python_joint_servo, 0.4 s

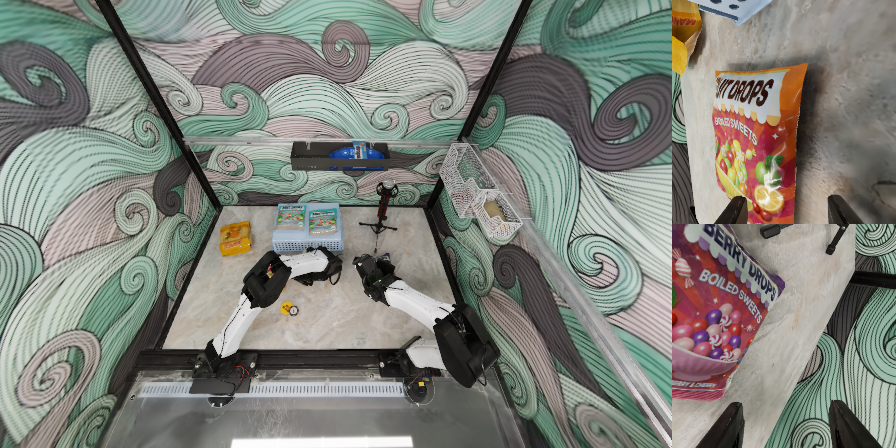R joints 32 77 38 -19 46 -39, 308 -253 117, 70 -42 -58, 49 -31 81, 48. L joints -49 137 100 -81 -45 -51, 323 121 38, 30 72 -63, -3 -65 -76, 43. Camera -118 -49 894, 64 -1 -77, -1 -100 1
right.servo_j([0.559, 1.336, 0.655, -0.331, 0.801, -0.688])
right.gripper.move(0.048)
left.servo_j([-0.848, 2.390, 1.739, -1.421, -0.780, -0.883])
left.gripper.move(0.043)

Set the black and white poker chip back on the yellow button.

right.servo_j([0.559, 1.336, 0.655, -0.331, 0.803, -0.688])
left.servo_j([-0.859, 2.403, 1.783, -1.578, -0.816, -0.913])
